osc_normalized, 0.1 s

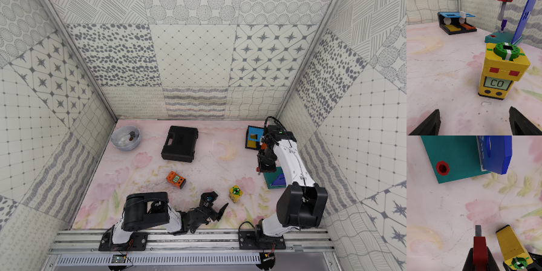R 266 -327 159, 0 0 -100, -99 13 0, 11. L 164 -127 47, 65 -72 -26, -73 -68 8, 81. Camera -106 -40 878, 63 -1 -78, -1 -100 1

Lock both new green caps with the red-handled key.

[0.000, 0.000, 0.000, 0.000, 0.000, 0.000, 1.00, -0.009, -0.016, -0.003, -0.005, -0.035, -0.025, -0.72]
